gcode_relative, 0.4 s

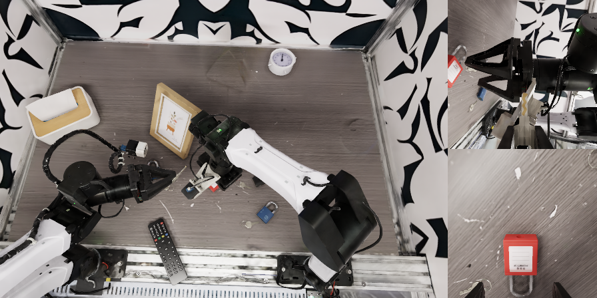R 236 -31 69, -12 13 -98, 70 71 1, 59. L 207 78 164, 29 -94 -17, 14 -13 98, 20. Camera 66 -47 777, 34 0 -94, 3 -100 1

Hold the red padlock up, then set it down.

T1 G91 G1 X0.3 Y-0.4 Z-0.3 A0.0 B0.0 C0.0 S59.6
T2 G91 G1 X1.8 Y4.2 Z10.1 A-2.7 B-0.9 C-3.2 S8.6
